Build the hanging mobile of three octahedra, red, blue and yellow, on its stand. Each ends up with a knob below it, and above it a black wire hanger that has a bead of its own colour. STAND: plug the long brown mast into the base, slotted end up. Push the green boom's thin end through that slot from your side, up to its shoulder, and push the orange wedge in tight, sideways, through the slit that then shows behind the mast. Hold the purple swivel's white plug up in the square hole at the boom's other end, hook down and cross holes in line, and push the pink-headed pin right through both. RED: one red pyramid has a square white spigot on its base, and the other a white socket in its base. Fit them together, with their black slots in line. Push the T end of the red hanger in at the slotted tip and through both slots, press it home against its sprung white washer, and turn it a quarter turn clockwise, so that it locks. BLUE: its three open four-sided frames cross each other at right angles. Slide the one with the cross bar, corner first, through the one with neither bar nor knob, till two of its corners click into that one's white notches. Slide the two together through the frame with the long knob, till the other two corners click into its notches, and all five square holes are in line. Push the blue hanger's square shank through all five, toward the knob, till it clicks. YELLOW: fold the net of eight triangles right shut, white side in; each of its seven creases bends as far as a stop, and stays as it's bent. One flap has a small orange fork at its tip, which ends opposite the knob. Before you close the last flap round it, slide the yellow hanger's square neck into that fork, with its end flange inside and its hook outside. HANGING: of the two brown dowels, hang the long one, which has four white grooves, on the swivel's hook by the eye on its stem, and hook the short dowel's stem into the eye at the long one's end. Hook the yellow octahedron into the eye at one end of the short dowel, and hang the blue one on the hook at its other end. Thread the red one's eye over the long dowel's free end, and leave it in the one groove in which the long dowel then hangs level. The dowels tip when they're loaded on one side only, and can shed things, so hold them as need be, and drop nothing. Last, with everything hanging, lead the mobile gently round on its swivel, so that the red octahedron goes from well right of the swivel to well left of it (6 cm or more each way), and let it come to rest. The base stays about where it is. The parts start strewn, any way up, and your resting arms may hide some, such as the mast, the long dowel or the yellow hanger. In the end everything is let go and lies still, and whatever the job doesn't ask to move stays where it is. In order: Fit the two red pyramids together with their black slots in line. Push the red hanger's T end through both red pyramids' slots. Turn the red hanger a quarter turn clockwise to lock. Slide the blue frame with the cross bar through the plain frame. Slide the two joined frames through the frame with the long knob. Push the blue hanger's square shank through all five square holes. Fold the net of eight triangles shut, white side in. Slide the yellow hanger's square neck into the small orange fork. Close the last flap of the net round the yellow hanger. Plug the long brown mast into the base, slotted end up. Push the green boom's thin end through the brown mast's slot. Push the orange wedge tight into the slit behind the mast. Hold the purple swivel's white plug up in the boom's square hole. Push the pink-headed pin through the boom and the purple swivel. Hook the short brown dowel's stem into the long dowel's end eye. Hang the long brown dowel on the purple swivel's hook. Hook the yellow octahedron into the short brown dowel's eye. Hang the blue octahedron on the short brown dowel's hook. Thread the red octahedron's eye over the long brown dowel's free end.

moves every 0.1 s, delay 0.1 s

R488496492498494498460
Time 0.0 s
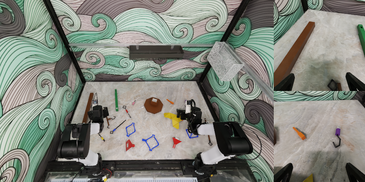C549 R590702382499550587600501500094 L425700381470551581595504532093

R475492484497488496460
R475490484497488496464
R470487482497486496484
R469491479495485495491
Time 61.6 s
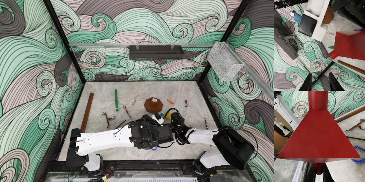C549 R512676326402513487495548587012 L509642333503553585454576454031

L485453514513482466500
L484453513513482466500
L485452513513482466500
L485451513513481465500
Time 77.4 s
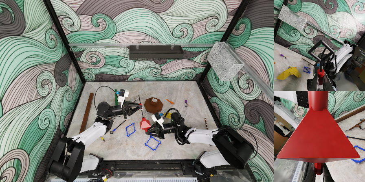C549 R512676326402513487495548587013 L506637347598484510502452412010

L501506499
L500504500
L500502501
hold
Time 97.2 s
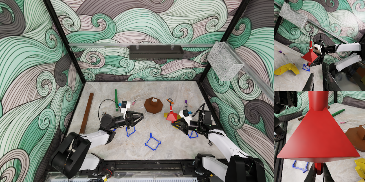C549 R557679342410531531538521590013 L508650339597480514503452413024

R527508483494501503490
R527505483495502504490
R529503486496503505490
R528503485497503504490
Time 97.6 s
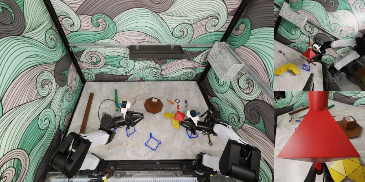C549 R570683345415536539546515587013 L509650339597480514503451413024

R527504485496503502490
R518502484495502503490
R504507478491498498490
R491512471488495495490
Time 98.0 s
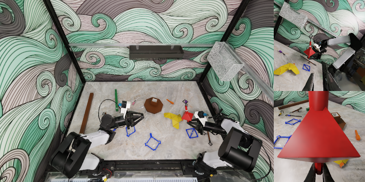C549 R583685346421540546552504585013 L509650339597480514503452413024

R486518467485493490490
R484521464483493488490
R482527462481493487490
R482530460479494487490
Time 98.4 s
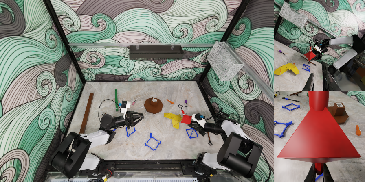C549 R584688343428556542546493588013 L509650339597481514503451413024

R484532460478495486490
R485532460479496485490
R487533459479496485490
R488534458479497484490
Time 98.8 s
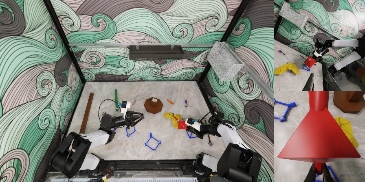C549 R582695338441573533537489592013 L509650339597481514503451413024

R490535458479498483490
R491535459479498483490
R495528464481501489490
R498527468482503494490
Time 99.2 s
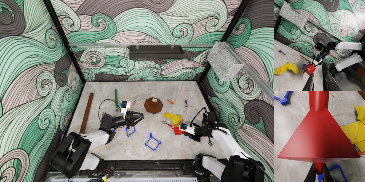C549 R579702333456586525527487595013 L509650339597481514503451413024

R498527470484504497490
R496527470484503499490
R494525470485501501490
R494521472486501502490
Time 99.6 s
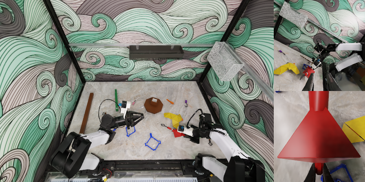C549 R580707332463590523528488595013 L509650339597481514503451413024

R493520472486501502490
R493521472486501503490
R493522471486501503490
R493521471486501504490
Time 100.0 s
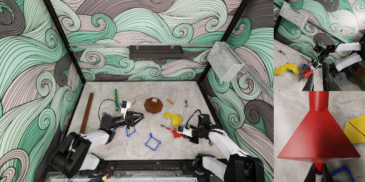C549 R580710332464591523528487595013 L509650339597481514503451413024

R493516472486501504490
R493513472486501504490
R493512471486501504490
R493512471486501504490
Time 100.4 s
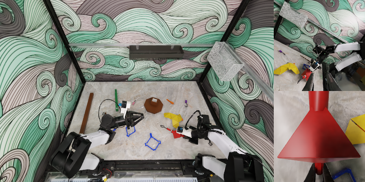C549 R580711332464591523528487595013 L509650339597481514503451413024

R493512470486501504490
R493510472486501504490
R494506477489500503490
R494503483492500503490
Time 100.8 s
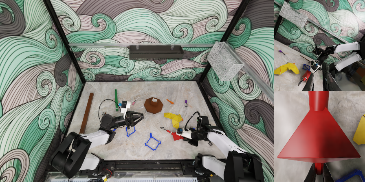C549 R580714328464592517530494595013 L509650339597481514503451413024

R495501488495500503490
R496500492497500502490
R498500496
hold
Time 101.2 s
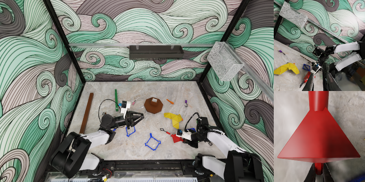C549 R579714325462592512530500595013 L509650339597481514503451413024

hold
hold
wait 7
R500500502500499500522 L500500500500500500515
R500500501500499500522 L500500500500500500515
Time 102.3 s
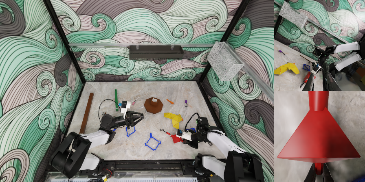C549 R578714324462592512530500595014 L509650339597481514503451413027

R500500501500500500518 L500500500500500500509
R501500501
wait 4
R505489499 L491502499
R508479497 L481504497
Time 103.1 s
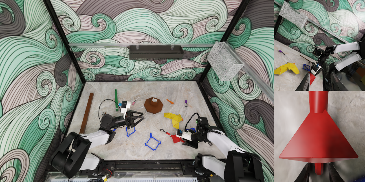C549 R578714324461591511530501596033 L508651339597481514503451413039

R513473499499505499500 L478510498497498502500
R516472499497509499500 L479515495495497504500
R518481499493515499500 L491518495492496506500
R520488500491519499500 L500525500488493509500
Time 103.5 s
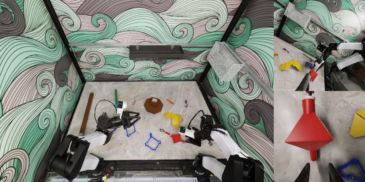C549 R582707326462591515535499594033 L503652340597483518507450414039

R521493502490523499500 L506534506484490512500
R523494504490526498500 L507541510481487514500
R524494506491527498500 L506543513481485515500
R525493508491528497500 L505542515482484515500
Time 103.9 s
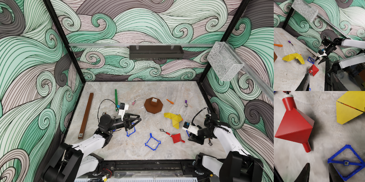C549 R588704328465592516553506584033 L505659340597495525517441421039

R526492509491528497500 L505539516483484515500
R526492509491528497500 L505535517484484515500
R526493508491528497500 L504532517485484515500
R526493508491529497500 L504532516485484515500
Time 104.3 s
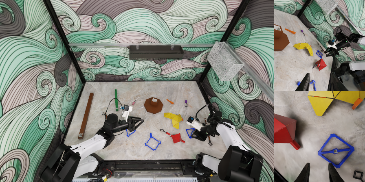C549 R594702332471594518573510568033 L508670343592514535535432436039

R526493508491529497500 L499533512486485516500
R527492508491529497500 L494532508488486517500
R527492508491529497500 L486529502491488520500
R526493507491529497500 L480526496494491522500
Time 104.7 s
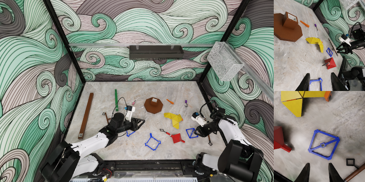C549 R601700336476596517588513546033 L509679346584533543553431450039

R522495504491529497500 L476522491497494524500
R517496502491529497500 L474521488499495524500
R512498498491529496500 L473523486499496526500
R509500496491529495500 L472526485498496526500
